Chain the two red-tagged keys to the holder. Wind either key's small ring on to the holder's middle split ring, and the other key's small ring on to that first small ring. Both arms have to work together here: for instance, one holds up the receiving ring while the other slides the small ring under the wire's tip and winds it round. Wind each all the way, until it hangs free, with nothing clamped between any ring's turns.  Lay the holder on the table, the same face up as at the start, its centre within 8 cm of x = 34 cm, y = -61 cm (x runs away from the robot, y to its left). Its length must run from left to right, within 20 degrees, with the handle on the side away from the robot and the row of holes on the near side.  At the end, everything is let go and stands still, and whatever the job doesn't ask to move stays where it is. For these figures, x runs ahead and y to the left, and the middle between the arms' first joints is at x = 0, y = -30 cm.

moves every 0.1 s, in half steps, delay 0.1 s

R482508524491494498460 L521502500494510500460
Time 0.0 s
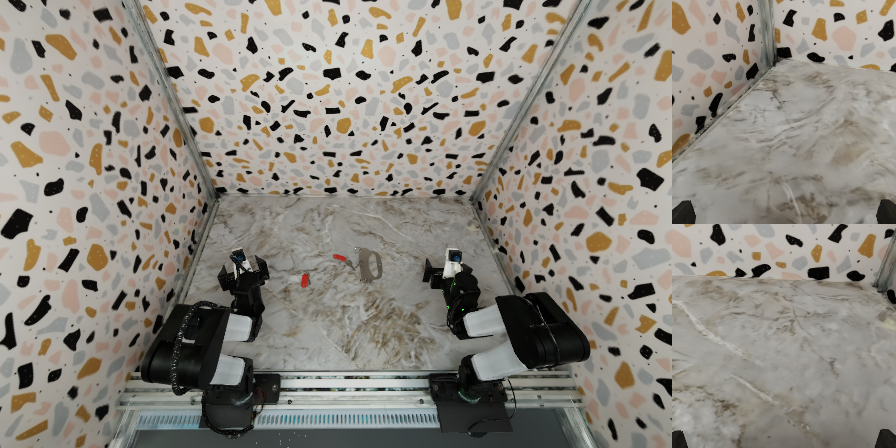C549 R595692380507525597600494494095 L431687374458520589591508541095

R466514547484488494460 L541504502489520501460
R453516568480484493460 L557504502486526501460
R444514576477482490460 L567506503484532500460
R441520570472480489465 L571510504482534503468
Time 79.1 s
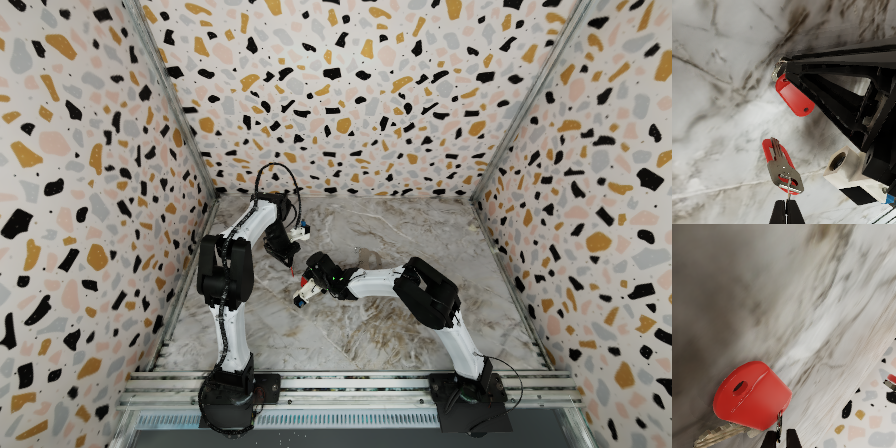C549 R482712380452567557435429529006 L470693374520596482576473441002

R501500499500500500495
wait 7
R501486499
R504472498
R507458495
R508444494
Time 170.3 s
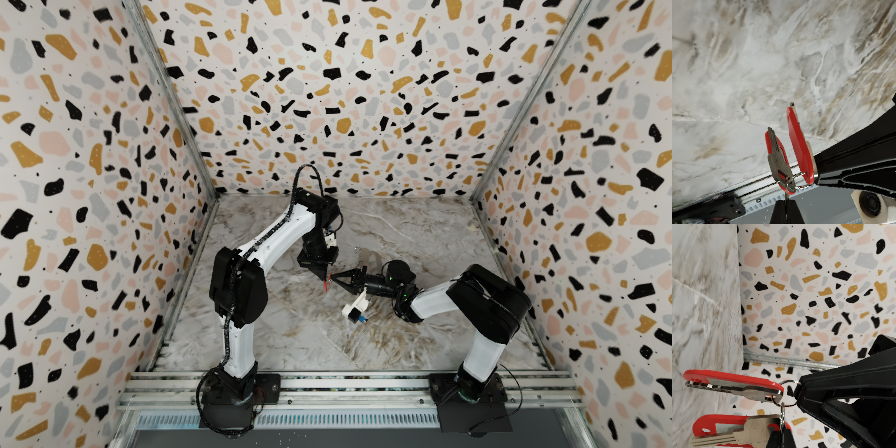C549 R503677356403506521492401491002 L498676354519595473593475475002

R496482504
R496482504
R496482504
R496482504
R496482504
R499482504
R500482503
R503482503
R504482501
R506482500
R507482498
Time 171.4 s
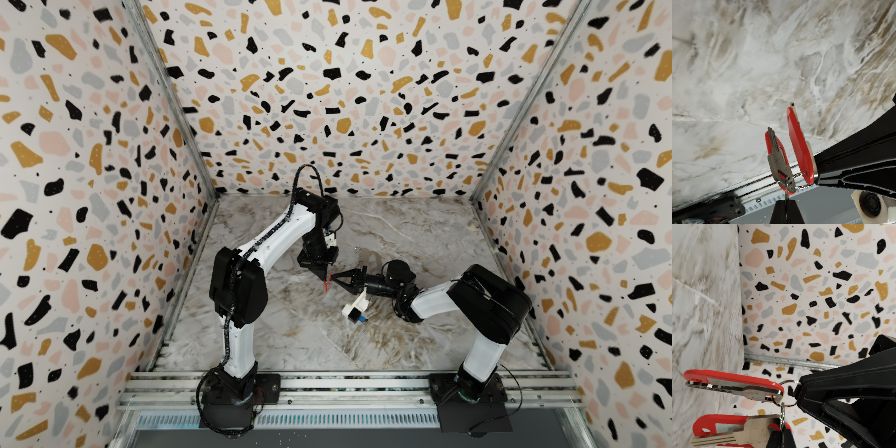C549 R504677356403507521491401492002 L498676354519595473593474475002

R507482498
R506482500
R506484500
R506484500
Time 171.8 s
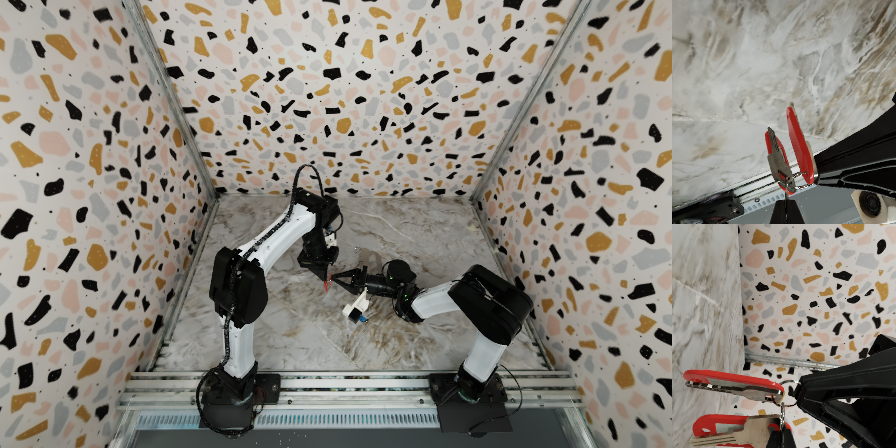C549 R504677356402507521491401492002 L498676353519594473593474475002

R506482500
R504484501 L497500503
R501484501 L495502503
R501486501 L493502502
R500488500 L493504502
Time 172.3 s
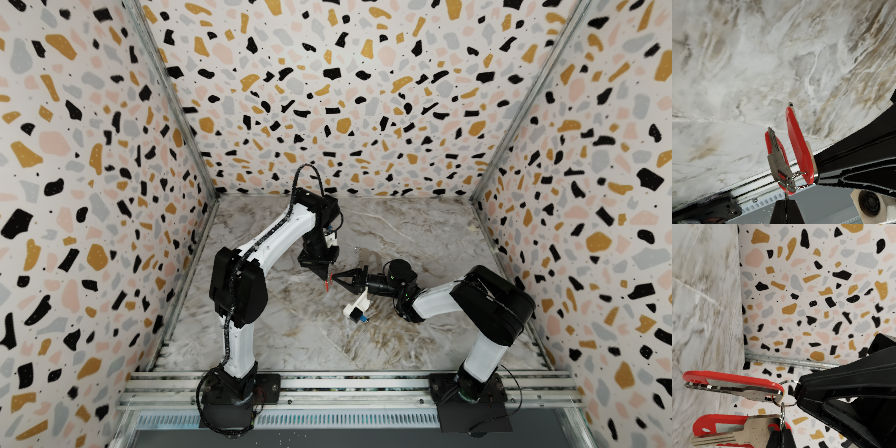C549 R504676356403507521491401492002 L499675353520594473593473475002

R500488500 L494504500
R500488500 L494504500
R500488500 L494504500
R500490500 L493504502
R500490500 L493504502
R500490500 L494504500
R500490500 L497502500
R500490500 L497502500
R499490501 L497502500
R499490501 L494502500
R499490501 L496502502
R499492501 L497502500
R499492501
R497492500 L505500497
R497492500 L505500497
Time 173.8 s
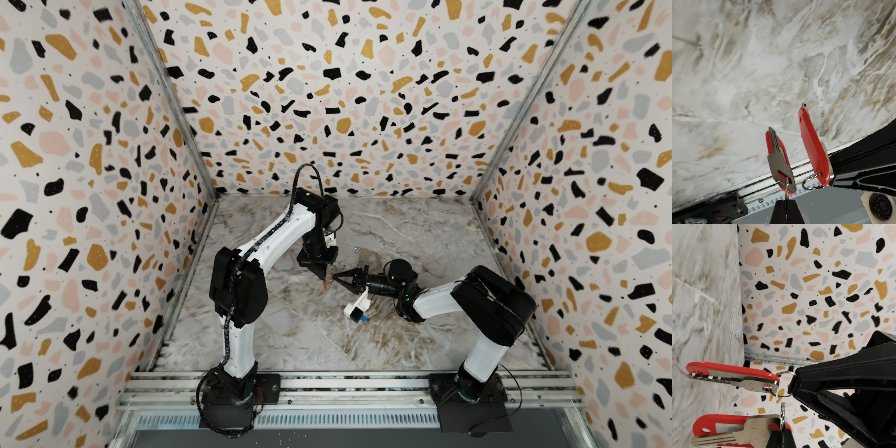C549 R505676356403507521491401492002 L497676354518595474594476474002

R497492500 L504500498
R497492500 L504500498
R497492500 L504500498
R497494500 L505500497
R497494500 L504500498
R497496500
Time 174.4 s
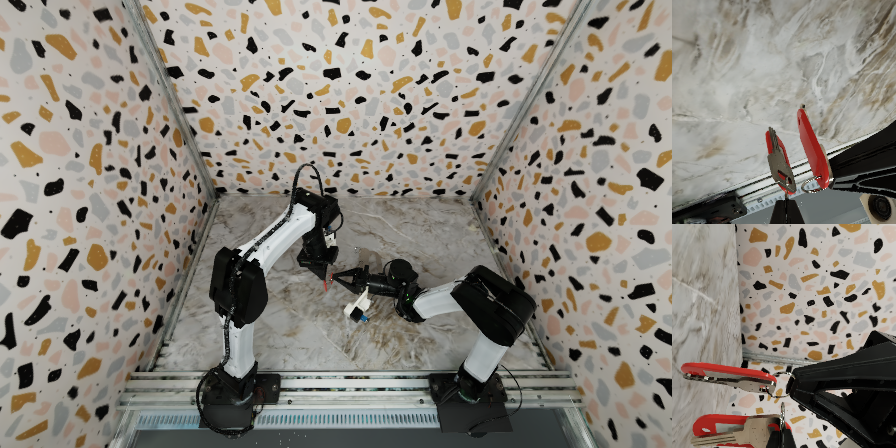C549 R505676356403506521492401491002 L498676354518595474593475475002

hold
hold
hold
hold
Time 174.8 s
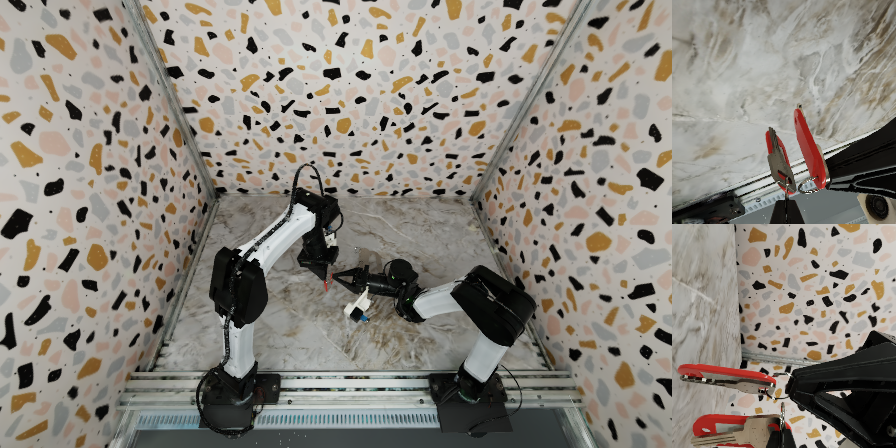C549 R505676356402506521492401491002 L498676354519595473593474475002

hold
R496498502
R495498503
R495500503
R493504502
R493506502
R493506502
R490508502
R490508502
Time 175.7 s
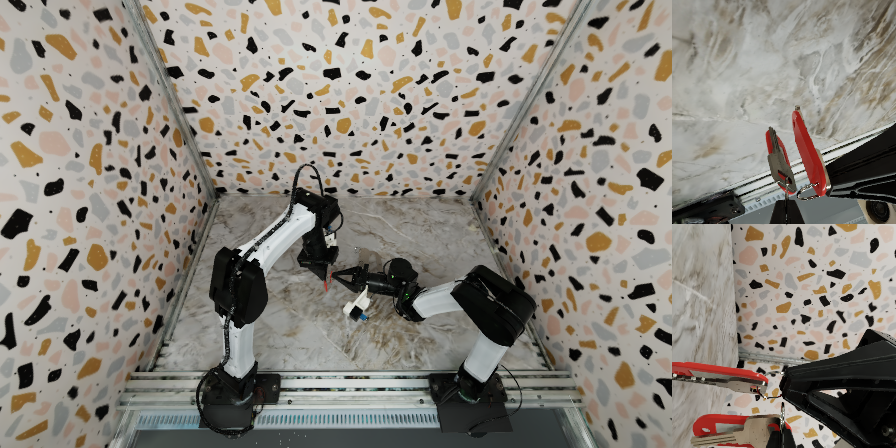C549 R504675356402505521493401490002 L498676353519594473593474475002

R492510501
R493510502
R493510502
R492512501
R492512501
R494510500
R496508499
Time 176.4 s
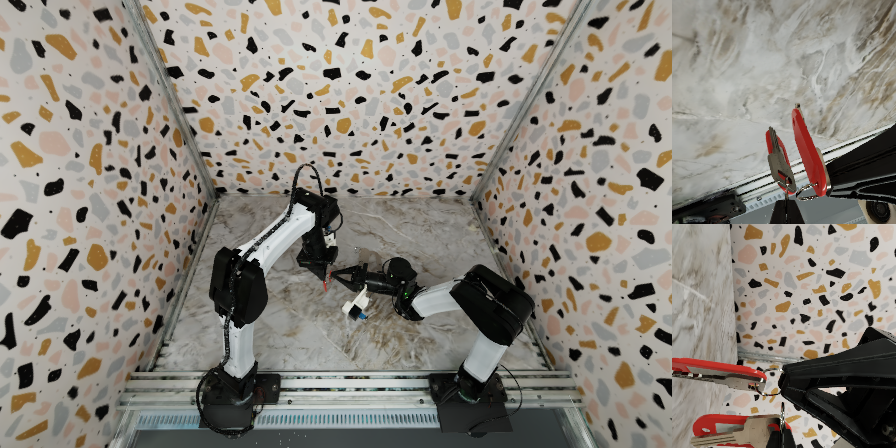C549 R503675357403505522493401490002 L497676354518595473594475475002

R497508497 L504500501
R498508496 L504500501
R498508496 L506500500
R498506496 L506500500
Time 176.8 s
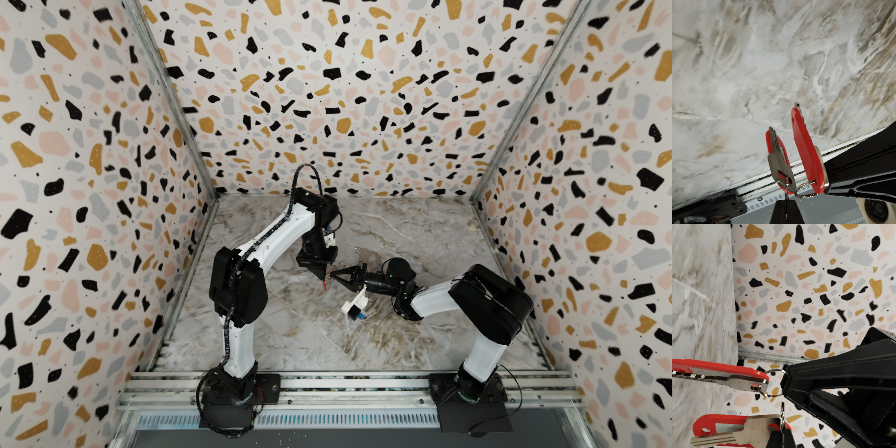C549 R503675357403505522493401490002 L497676354518595474594475475002

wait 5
R501504499
R503504497
R503504497
R504506496
R504506496
R504506496
R504506496
R504506496
R502506494
R504506496
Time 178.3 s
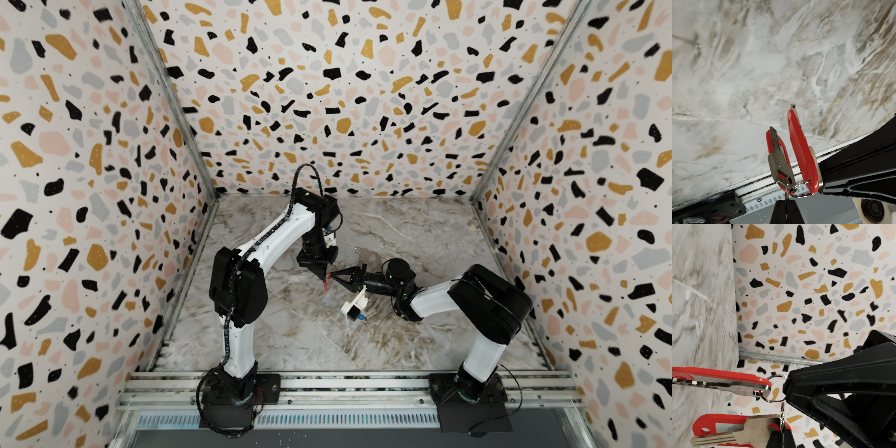C549 R503675357403505522493401490002 L498676354518595474593475475002

R503506497
R500506497
R500506497
R500504497
